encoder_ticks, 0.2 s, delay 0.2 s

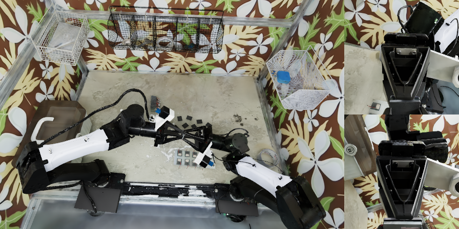R joints 33 56 12 64 -51 -61, 141 -47 279, 4 98 19, 24 -20 95, 28. L joints -51 60 39 8 36 -7, 140 -23 285, 3 -98 -19, -96 -8 25, 22. Camera -169 -16 926, 52 3 -85, 9 -100 2
2427,2690,2188,2772,1464,1353,28,1462,2731,2497,2140,2456,1970,22

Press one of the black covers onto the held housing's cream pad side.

2436,2695,2196,2748,1446,1348,15,1469,2724,2481,2146,2476,1967,37
